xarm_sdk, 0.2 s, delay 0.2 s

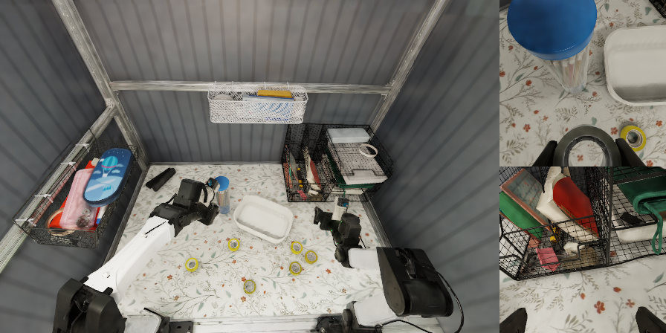R 391 -321 94, 92 -3 -38, -9 -98 -15, 90. L 358 157 185, 55 -30 -78, -49 -87 -1, 47. Camera -53 37 871, 67 -3 -74, -3 -100 2
right.set_servo_cartesian([391.0, -320.7, 94.1, -158.4, -65.7, -25.2])
right.set_gripper_position(850)
left.set_servo_cartesian([357.8, 157.4, 184.8, -178.9, -38.9, -29.9])
left.set_gripper_position(444)

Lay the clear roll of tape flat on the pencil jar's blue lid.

left.set_servo_cartesian([426.3, 141.8, 248.6, -179.9, -40.1, -20.7])
left.set_gripper_position(12)
